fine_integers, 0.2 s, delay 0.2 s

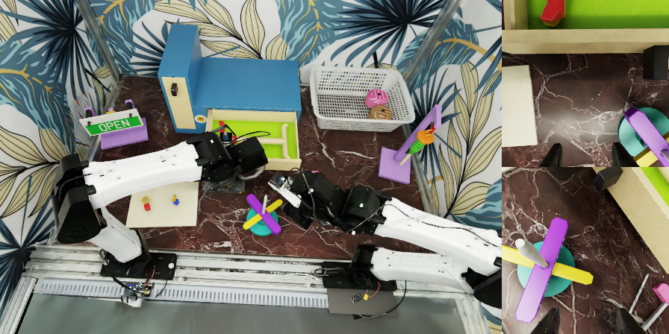R 154 -97 150, 48 40 -78, 82 -53 23, 43. L 196 73 155, 36 2 -93, 3 -100 -1, 37. Camera -173 6 848, 52 0 -86, 4 -100 2
15352,-9704,15038,-24630,-14705,-9922,4276,19555,7320,15544,-30771,-422,-5778,3676

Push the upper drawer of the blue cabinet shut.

11621,-9982,12228,-24782,-10524,-11762,4366,24517,1485,14625,-30690,-393,-7529,3706
